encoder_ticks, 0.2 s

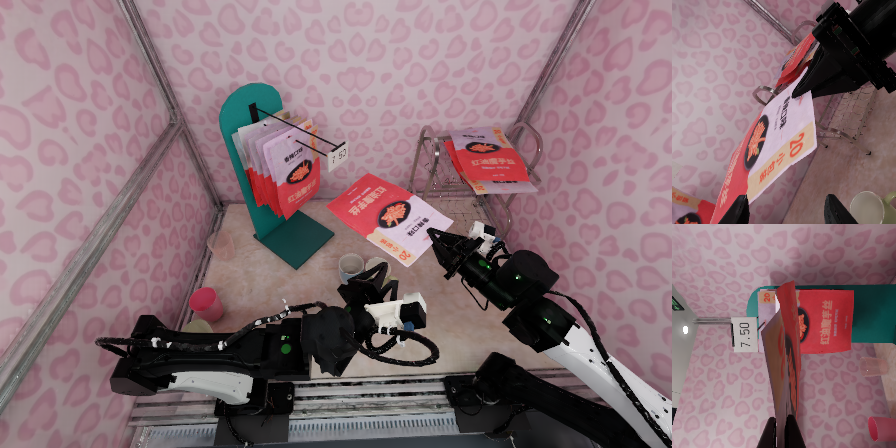R joints 37 39 44 -1 1 90, 238 -130 390, 80 59 7, 5 4 -100, 4. L joints -91 60 57 4 -53 52, 129 -11 400, 79 -62 -1, -39 -49 -78, 43. Camera -145 95 870, 66 -2 -75, -3 -100 0
2474,2489,2554,2031,2055,3070,4,1008,2728,2694,2095,1446,2642,43

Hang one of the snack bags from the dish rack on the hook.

2471,2490,2554,2019,2049,3070,0,1008,2728,2694,2095,1446,2642,44
